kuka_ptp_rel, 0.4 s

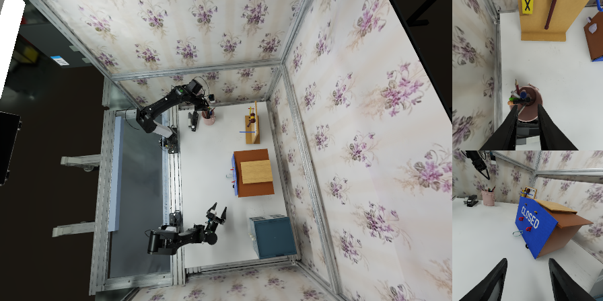R joints -10 91 20 52 -68 -31, 310 -196 143, 50 86 -11, 85 -47 24, 59. L joints 36 76 68 -54 22 35, 289 440 205, 57 -5 -82, -7 -100 1, 28. Camera 352 -168 1279, 3 27 -96, 99 -11 0

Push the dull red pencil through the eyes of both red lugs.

R: GRIP(59.7)
L: PTP_REL {A1 0.18, A2 1.29, A3 -1.30, A4 2.91, A5 -0.49, A6 -0.59}
